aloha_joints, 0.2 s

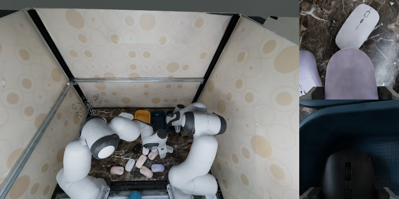R joints -14 28 7 -131 -8 150 -43, 491 -355 47, -14 1 -99, 99 -4 -14, 58. L joints -34 27 -25 -129 27 150 39, 270 -158 92, 4 2 -100, -96 -28 -4, 57. Camera -91 -49 1128, 66 -4 -75, -3 -100 3
[-0.587, 0.463, -0.431, -2.245, 0.475, 2.622, 0.681, 0.73, -0.238, 0.480, 0.118, -2.287, -0.134, 2.617, -0.746, 0.75]

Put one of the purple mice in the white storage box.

[-0.503, 0.423, -0.455, -2.281, 0.448, 2.585, 0.823, 0.21, -0.234, 0.516, 0.114, -2.254, -0.138, 2.620, -0.743, 0.71]
